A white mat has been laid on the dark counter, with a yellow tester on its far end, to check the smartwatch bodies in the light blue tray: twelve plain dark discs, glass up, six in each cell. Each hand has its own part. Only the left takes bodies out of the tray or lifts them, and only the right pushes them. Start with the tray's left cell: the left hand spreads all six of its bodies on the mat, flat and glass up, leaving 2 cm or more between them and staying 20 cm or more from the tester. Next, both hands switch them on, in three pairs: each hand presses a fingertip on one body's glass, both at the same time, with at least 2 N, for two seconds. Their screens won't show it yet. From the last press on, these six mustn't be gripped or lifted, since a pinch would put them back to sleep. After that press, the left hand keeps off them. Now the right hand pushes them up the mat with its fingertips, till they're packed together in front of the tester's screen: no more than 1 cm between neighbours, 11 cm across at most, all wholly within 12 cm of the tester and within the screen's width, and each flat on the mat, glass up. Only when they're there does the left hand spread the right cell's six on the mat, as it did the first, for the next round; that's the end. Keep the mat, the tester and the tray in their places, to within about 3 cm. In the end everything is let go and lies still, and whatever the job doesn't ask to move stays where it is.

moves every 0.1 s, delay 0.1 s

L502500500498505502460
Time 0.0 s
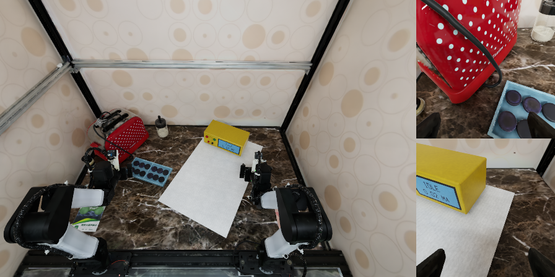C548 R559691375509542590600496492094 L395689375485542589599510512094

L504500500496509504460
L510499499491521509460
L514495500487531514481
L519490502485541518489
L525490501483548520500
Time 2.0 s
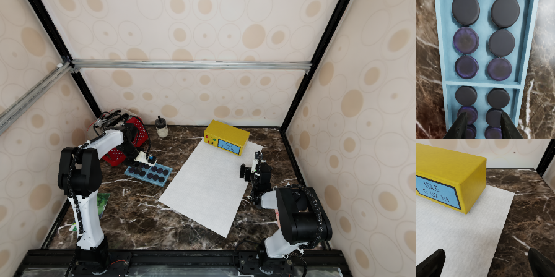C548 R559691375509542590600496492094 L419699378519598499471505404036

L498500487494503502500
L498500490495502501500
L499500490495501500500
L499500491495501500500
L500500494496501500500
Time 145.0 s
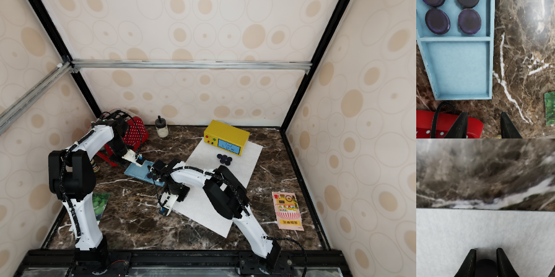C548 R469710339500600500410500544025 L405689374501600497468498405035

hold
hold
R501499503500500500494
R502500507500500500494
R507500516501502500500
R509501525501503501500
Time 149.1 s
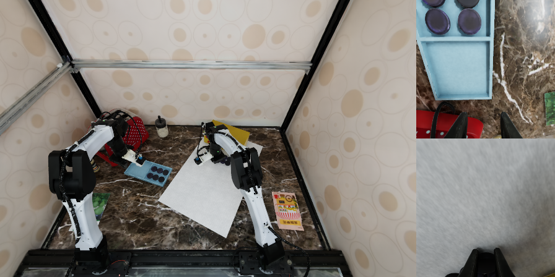C548 R513709393500600508452493588020 L405689374501600497468498405035

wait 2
R500487499 L510500498
R500474499 L521500496
R507458495499505501500 L548501490
R515449488498511501500 L569503484
R533451472496525504500 L582508481
R546444463497536507500 L585511482503496500500
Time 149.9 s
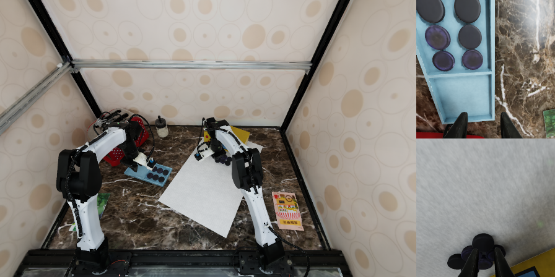C548 R515702393500600508457493590020 L422692370500600494463495407035

R555449457500546510540 L564516489504493500500
R556461461502551512540 L545522495504492499500
R553479462502553512540 L521528500503492499500
R550490465502553513536 L505534504502493500500
R547492468503552513527 L501531504501495500500
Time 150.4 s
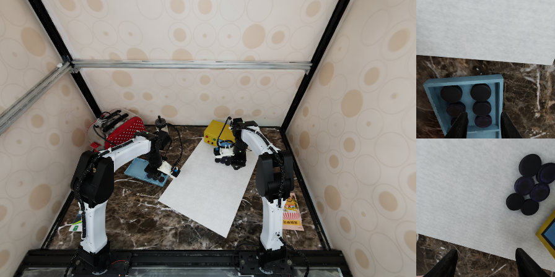C548 R538690376497600504508497600067 L445697364500600497463497407035

R545488470505551512510 L501525505501497500500
R532486480506541510500 L501515505501497500500
R520487487506531508500 L500510504
R505489496505518506500 L499508502
R497492499504509505500 L499508501
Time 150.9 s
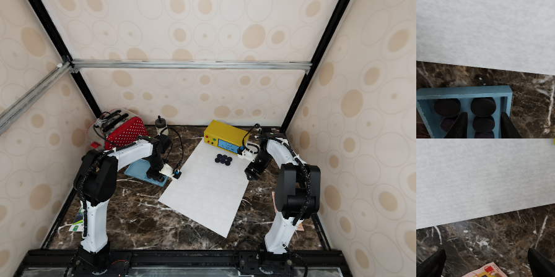C548 R558690363491599508565500576093 L445704365501600498466498406035

R494491501504504504500 L498508500
R494491500504502503500 L498508500
R494491499504501503500 L498507499
R494491499504500503500 L498505499
R495492499503500502500 L499502500
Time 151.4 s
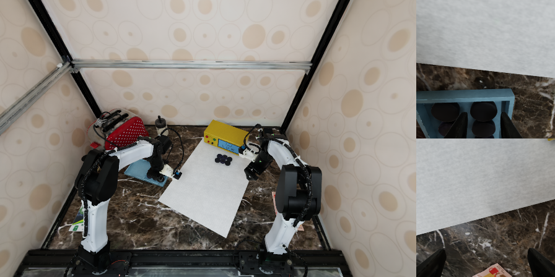C548 R558690363489599509569501572093 L445705365501600497467498406035

R497494501
R498499500
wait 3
L498502502
L497505502
L497507502
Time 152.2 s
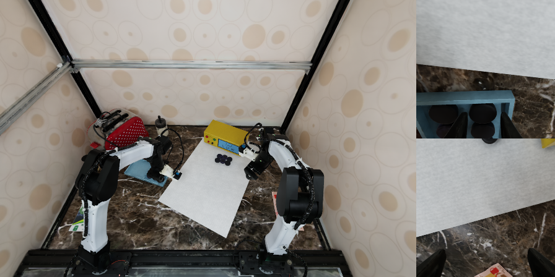C548 R557688363488599512569500572093 L445706365500600497467497406035

L497509502
L498507501
L499506500
L499503500
L499502500
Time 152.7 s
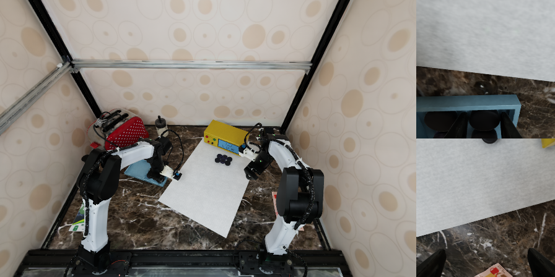C548 R557688363488599512569500572093 L445708365500600497468498405035

hold
hold
hold
hold
hold
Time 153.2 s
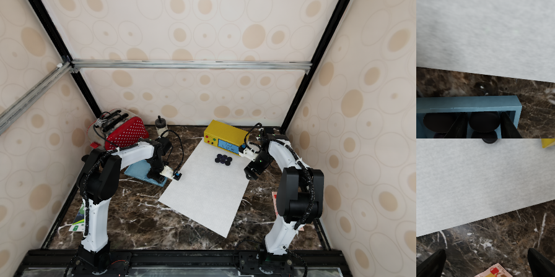C548 R557688363488599512569500572093 L444709365500600497468498405035

hold
L499500500500501500486
L500500500500501500486
L500500500500501500491
L500500500500500500494
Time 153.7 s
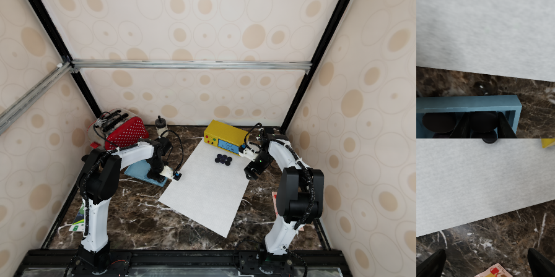C548 R557688363488599512569500572093 L444709365500600497468498405028

L500500500500500500494
L500500500500500500494
L500490501500500500504
L501480502
L504472502
L507466502
L526469501501502499500
L543474497501504499500
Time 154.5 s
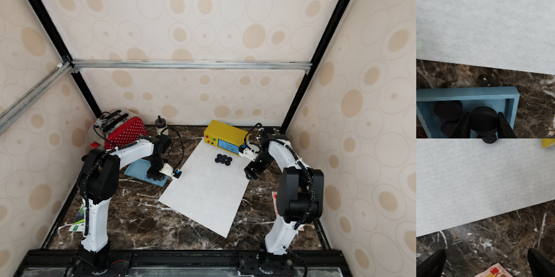C548 R557688363488599512569500572093 L445705366500600497467497406028

L564481495501505499500
L576490492499505500500
L578498490497503501500
L576500491497502501500
L561504491
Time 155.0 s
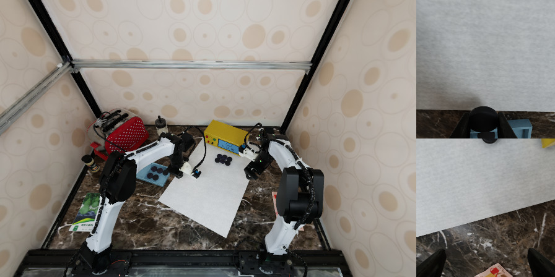C548 R557688363488599512569500572093 L472701367501600500456500410028

L547509490498499501500
L524514490497498501500
L511516492498497501500
L504511497499497500500
L503509499500497499500
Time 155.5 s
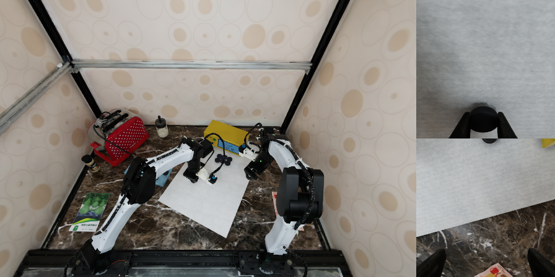C548 R557688363488599512569500572093 L487707364499600498453497412028

L504505500500497499516
L504503499500498499516
L504501499500498499511
L504500499
L504500499
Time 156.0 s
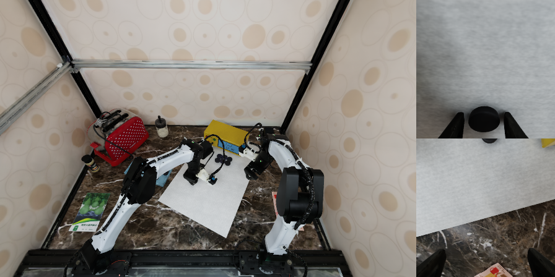C548 R557688363488599512569500572093 L487709364499600498454498411043

L504500499
L503500499
L503500499
L503499499
L503499500
